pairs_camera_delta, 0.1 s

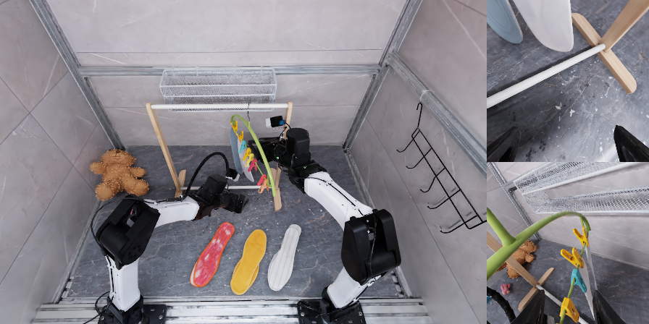R 46 -68 839, -65 -40 64, 75 -23 62, 47. L -27 141 965, 52 4 85, 82 25 -51, 90. Camera 895, 0 -66 -75

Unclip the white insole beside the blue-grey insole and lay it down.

R: rotation rx=+0.0 ry=+0.0 rz=+0.0 grip=+1 | L: position x=+3 y=-41 z=+4 rotation rx=+14.2 ry=+9.2 rz=-2.8 grip=+1
